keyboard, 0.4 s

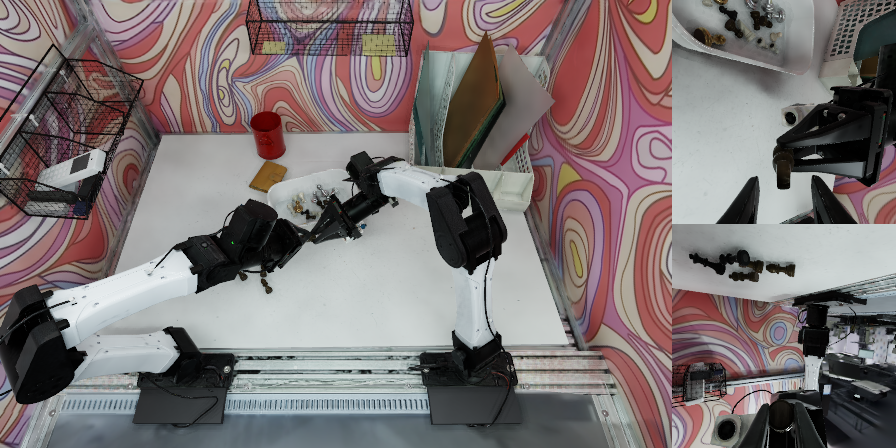R -53 731 456, -83 35 -43, 48 6 -88, 16. L -84 703 430, 54 63 56, 60 -75 27, 38. Camera 879, -1 83 56, 100 1 0

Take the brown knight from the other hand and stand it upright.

R> x16 L> d2 f4
